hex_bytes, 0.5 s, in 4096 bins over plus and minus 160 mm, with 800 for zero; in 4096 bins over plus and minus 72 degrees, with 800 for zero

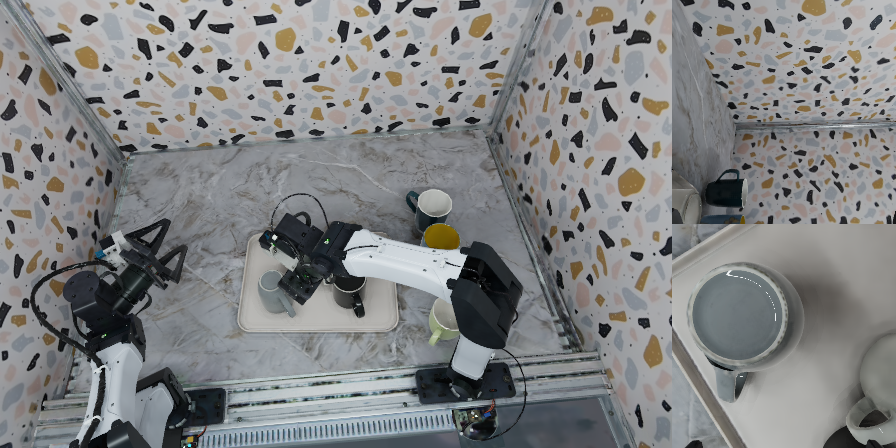R -98 807 382, -33 92 21, 53 0 85, 72. L -345 700 424, 47 0 88, 0 -100 0, 95. Camera 943, -2 84 54, 100 2 0

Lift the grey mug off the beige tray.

85E7D08338148037DF3C8800800800800800800000
